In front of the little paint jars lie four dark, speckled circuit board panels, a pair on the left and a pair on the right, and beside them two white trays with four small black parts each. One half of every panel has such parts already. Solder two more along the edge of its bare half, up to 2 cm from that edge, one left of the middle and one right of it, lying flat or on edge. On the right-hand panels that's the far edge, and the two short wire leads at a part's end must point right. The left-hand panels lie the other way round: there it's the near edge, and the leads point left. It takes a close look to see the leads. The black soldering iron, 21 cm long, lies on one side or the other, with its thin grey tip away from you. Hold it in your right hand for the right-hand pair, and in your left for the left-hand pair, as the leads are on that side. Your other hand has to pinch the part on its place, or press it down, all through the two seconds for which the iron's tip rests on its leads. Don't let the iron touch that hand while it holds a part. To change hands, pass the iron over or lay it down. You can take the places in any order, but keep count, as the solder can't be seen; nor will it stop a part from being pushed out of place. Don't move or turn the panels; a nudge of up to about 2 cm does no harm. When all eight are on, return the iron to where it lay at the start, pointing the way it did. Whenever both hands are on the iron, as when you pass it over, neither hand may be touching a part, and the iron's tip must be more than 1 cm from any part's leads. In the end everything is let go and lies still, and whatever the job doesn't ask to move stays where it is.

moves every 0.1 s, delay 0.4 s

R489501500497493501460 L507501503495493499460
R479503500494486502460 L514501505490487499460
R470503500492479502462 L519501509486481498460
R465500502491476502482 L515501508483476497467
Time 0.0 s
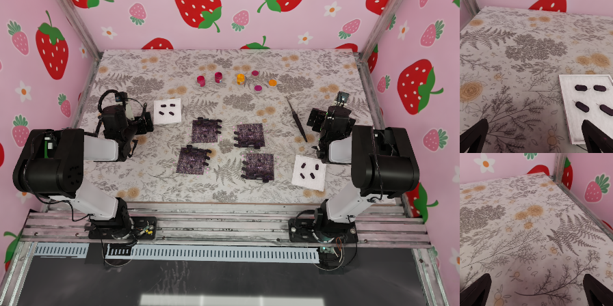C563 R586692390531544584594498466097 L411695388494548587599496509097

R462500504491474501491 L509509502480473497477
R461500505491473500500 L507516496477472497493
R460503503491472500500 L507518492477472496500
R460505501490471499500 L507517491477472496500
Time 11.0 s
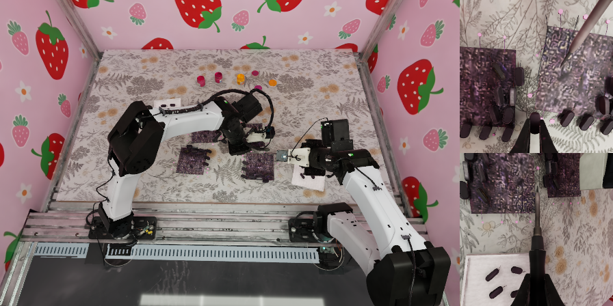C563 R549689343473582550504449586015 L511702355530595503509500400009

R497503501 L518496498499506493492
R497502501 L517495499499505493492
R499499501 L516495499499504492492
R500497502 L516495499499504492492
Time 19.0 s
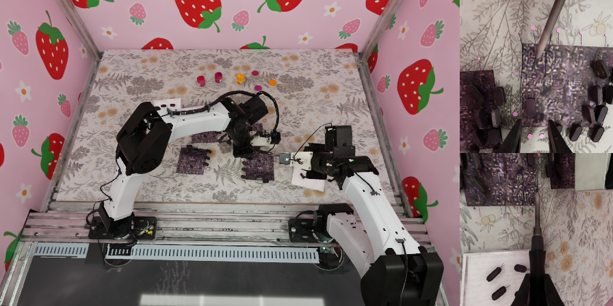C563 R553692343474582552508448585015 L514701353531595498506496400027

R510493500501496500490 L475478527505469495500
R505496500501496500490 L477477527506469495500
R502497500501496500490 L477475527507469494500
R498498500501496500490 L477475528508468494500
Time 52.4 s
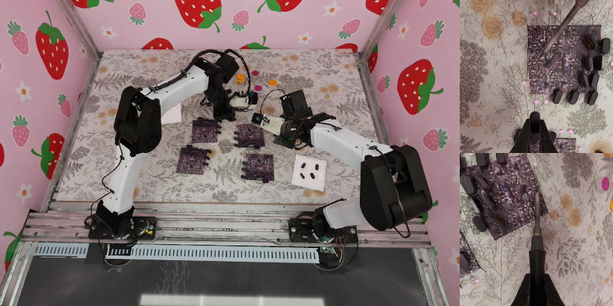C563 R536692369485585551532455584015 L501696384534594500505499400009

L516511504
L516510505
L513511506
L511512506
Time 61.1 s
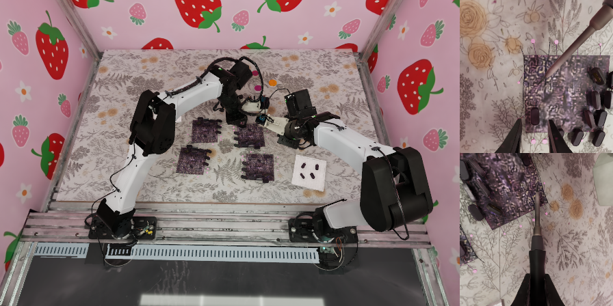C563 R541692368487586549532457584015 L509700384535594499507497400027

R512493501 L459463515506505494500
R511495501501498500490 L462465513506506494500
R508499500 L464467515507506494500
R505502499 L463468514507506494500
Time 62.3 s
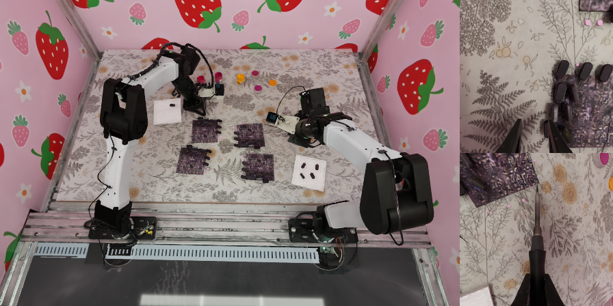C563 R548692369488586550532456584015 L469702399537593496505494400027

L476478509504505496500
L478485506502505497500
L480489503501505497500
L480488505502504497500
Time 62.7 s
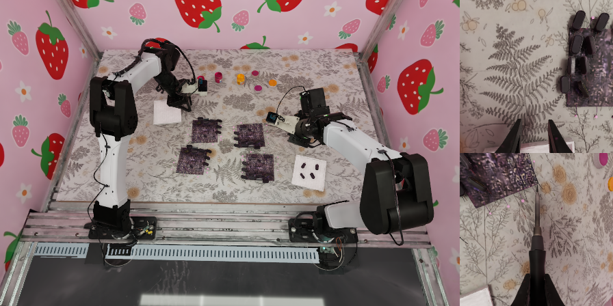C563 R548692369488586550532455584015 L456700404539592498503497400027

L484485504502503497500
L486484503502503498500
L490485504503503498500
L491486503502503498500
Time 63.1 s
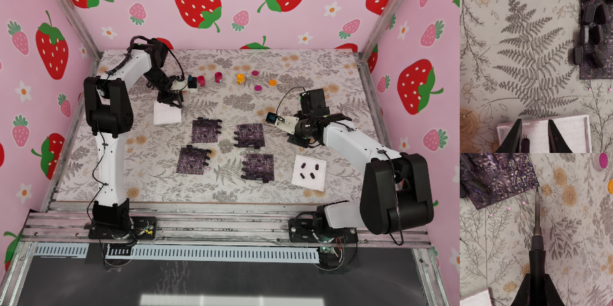C563 R547692370487585551531455584015 L449702406540592497500497400027

L490487502502502498500
L490487503502502498500
L491486502502502497500
L492486503502502497500
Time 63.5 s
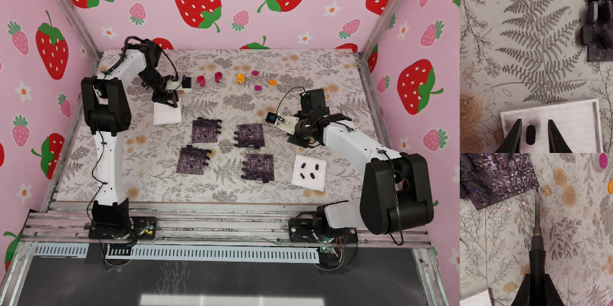C563 R547692369487585551531455584015 L445703407540591497499497400027

L493485502502502497500
L495483502502501498500
L497481501502501498500
L499481501502501498500
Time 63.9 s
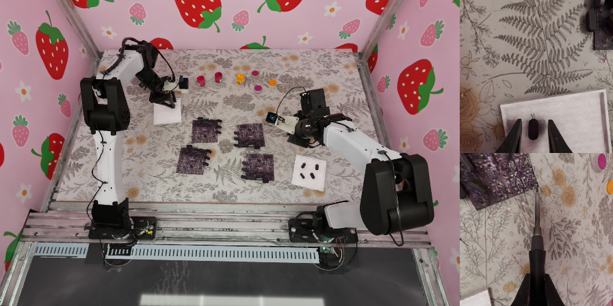C563 R547692370487585551531455584015 L442705408541591496498497400027

L499481500502501498500
L499482500
L499482500
L499483500
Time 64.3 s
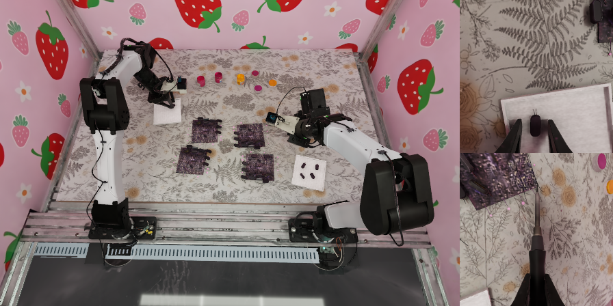C563 R548692370487585551531455583015 L441705409541591496498497400027

L499486500
L500489500
L500489501
L500490502
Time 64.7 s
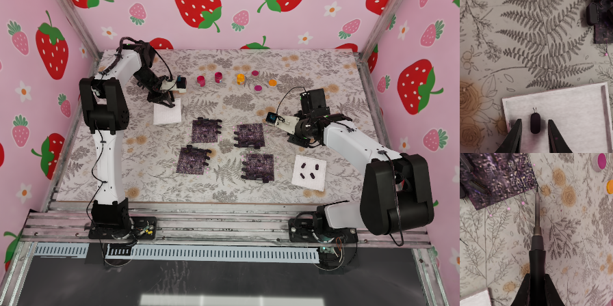C563 R548692370487585551531455583015 L440704409542591496497497400027

L500491502
L500492502
L500494502
L500498501
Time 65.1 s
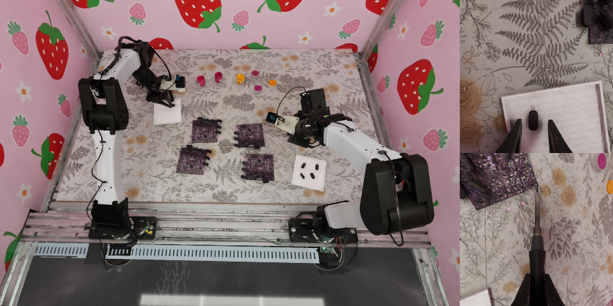C563 R548692370487585551531455583015 L440703408543590495497496400027

hold
L500502500
L500502500
L500502500
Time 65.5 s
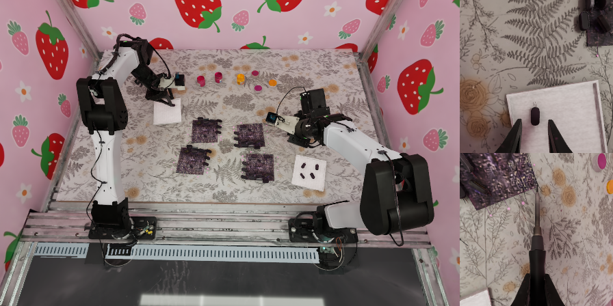C563 R548692370487585551531455583015 L440701409543590497497498400027

L500502500
L500502500
L500502500
hold
L500502500
hold
L500506499
L500509499
L499511499
L499509500
L499509500
L500510500
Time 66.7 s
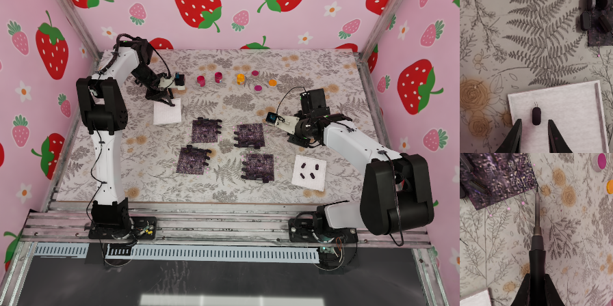C563 R548692370487585551531455583015 L440702409543590497497498400027

L499509500
L499507501
L499506500
L499505499
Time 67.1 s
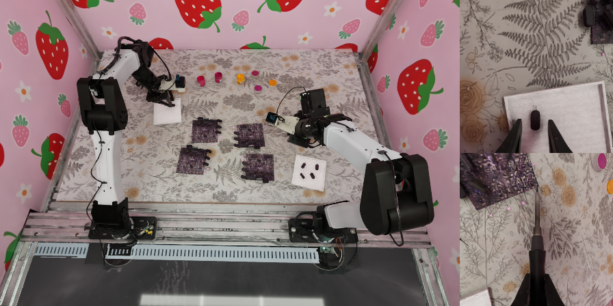C563 R548692369487585551531455584015 L440704408543590497497498400027

L499505498
L499504499
L499504499
L499503499
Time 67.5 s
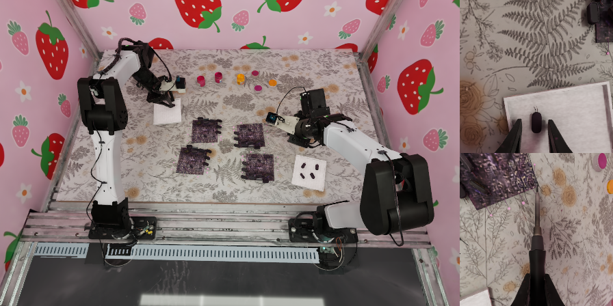C563 R548692369487585551531455584015 L440705409543590498497499400027

L499503499
L500503499
L500503499
L500503499
L500503499
L500503499
L500503499
L500503499
L500503499
L500503499
L500503499
L500503499
L500503499
L500503499
L500503499
L500502499
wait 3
L500500500500500500473
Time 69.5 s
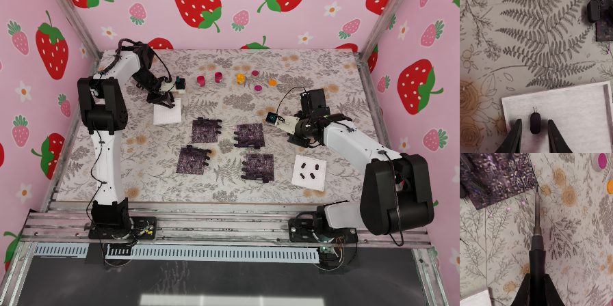C563 R548692369487585551531455584015 L440705409543590497497498400027

L500500500500500500473
L500500500500500500491
L500500500500500500492
L500500500500500500492
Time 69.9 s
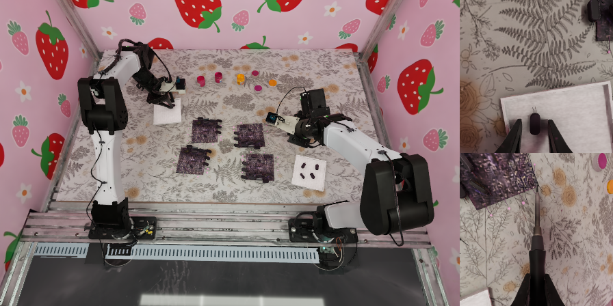C563 R548692369487585551531455584015 L440705409543590497497498400010

L500500500500500500492
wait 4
L500495500
L500491500
L500482500
L500473501
L512471499
L524474494501499500492
L536481488
L546480486501498500492
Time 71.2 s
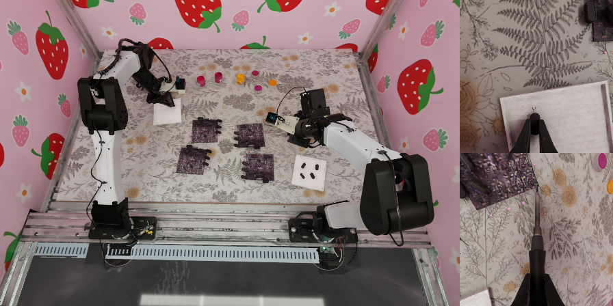C563 R548692369487585551531455584015 L440703408543590497497498400009

L549475491505497500492
L547472496507495500492
L544473499508494499492
L543476500507494499492
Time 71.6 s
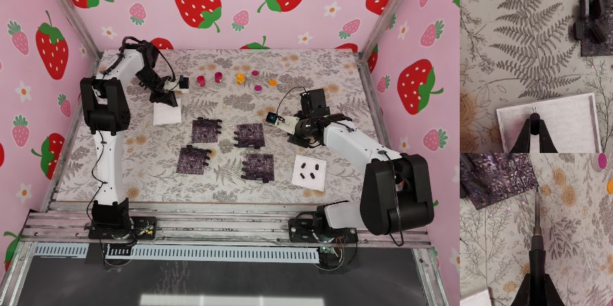C563 R548692369487585551531455584015 L448704404542590491496492400009

L543478499507495500492
L544478499507495500492
L544478497507495500492
L544477497507494499492
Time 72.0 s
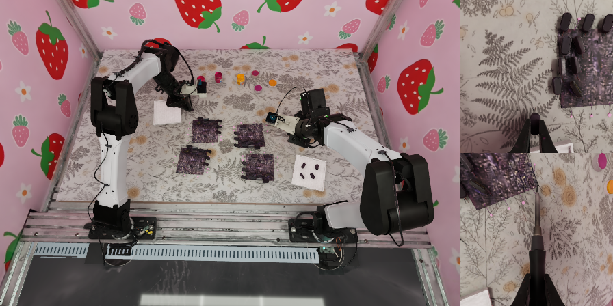C563 R548692369487585551531455584015 L463702399542590492497493400009

L544476498507494499492
L544475498507494499492
L545475499507494499492
L546475500508494498492
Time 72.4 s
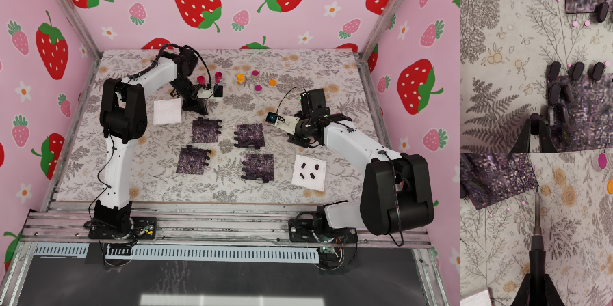C563 R548692369487585551531455584015 L477703395541591492498492400009

L547475502508495497492
L547479502507495498492
L547482501506494498492
L547490499505494499492
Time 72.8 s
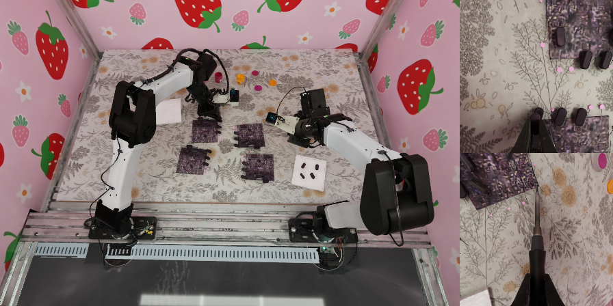C563 R548692369487585551531455584015 L490702390540591493500493400009

L543498496503494500492
L539499498503495500492
L532497501503495499492
L526496503504495499492
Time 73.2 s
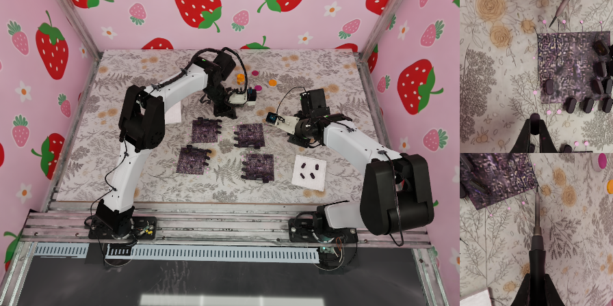C563 R548692369487585551531455584015 L504698388542591497502496400009

L520496503504495499492
L518497504504496499492
L517496504504497499492
L517495505504497498492
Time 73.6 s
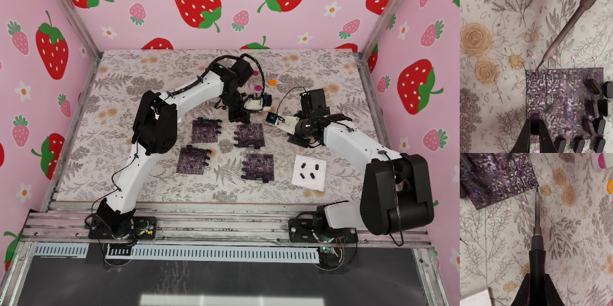C563 R548692369487585551531455584015 L514701385541591498504496400009

L516494505504498498492
L514493505504498498492
L512494506505498498492
L509496505504498499492
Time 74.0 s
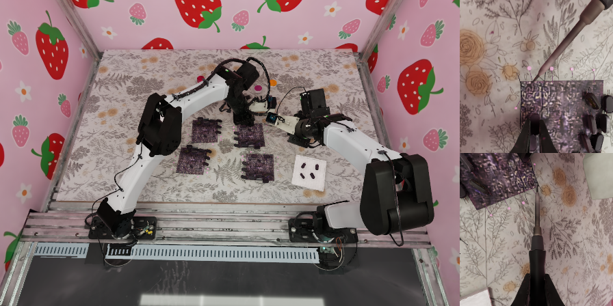C563 R548692369487585551531455584015 L517703383540592498505495400009

L508497506504498499492
L508498506504499499492
L508497505504499499492
L508496506504499498492
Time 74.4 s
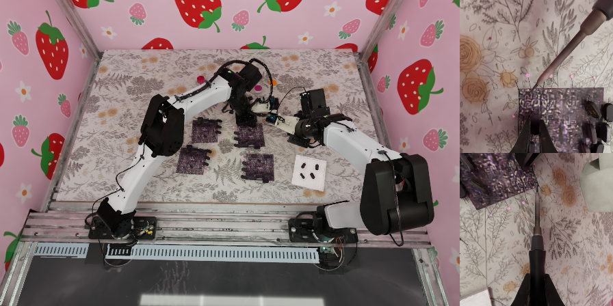C563 R548692369487585551531455584015 L519703383541591498506495400009

L508493506505499498492
L508493506505499498492
L508494505504499498492
L506494504503499499492
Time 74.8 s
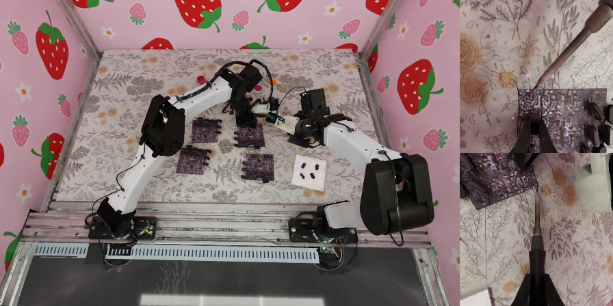C563 R548692369487585551531455584015 L518704383540592498506495400009

L505494503
L503495503
L502496503
L501498501
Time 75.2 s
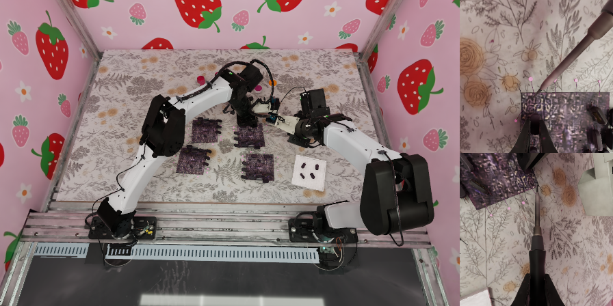C563 R548692369487585551531455584015 L520704384541591500507497400009

L500498501
hold
hold
hold
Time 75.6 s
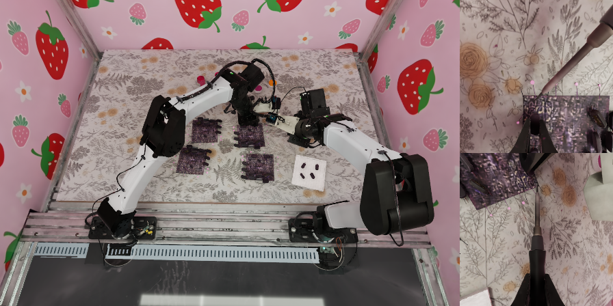C563 R548692369487585551531455584015 L520703385541591501507498400009

hold
hold
R499502501 L500503500
R498505501 L500505500
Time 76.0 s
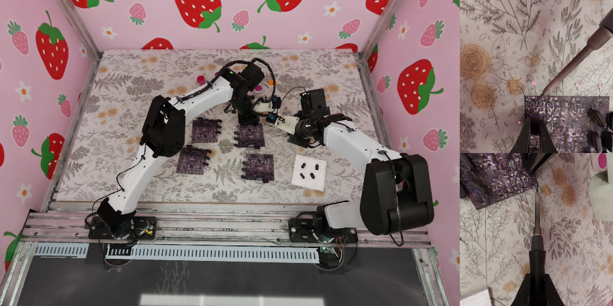C563 R548692369487585551531455584015 L521703385541591502507499400009

R496507501 L500507500
R495510501 L500509500
R495510500 L499510499
R494510500 L498512498
R493509501 L497513497
R494509501 L497513497
R495509500 L498512497
R496508500 L498511497
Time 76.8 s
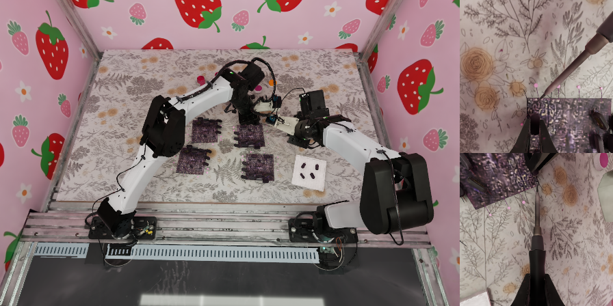C563 R547693369487585551531454583015 L521703385542591503507500400009

R495507500 L497511497
R496506500 L497510497
R496506500 L497510497
R497506500 L497508497
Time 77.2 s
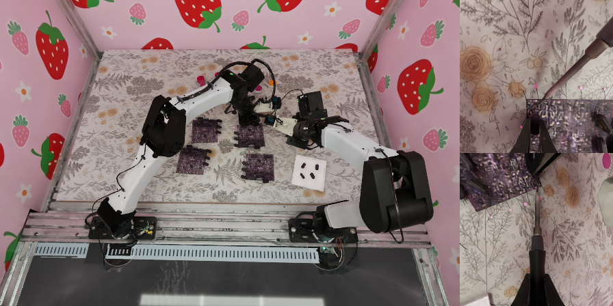C563 R547694370487585551531454583015 L521704386542591503507500400009

R496506500 L498506498
R497505500 L499504499
R498503500 L499504499
L499504499
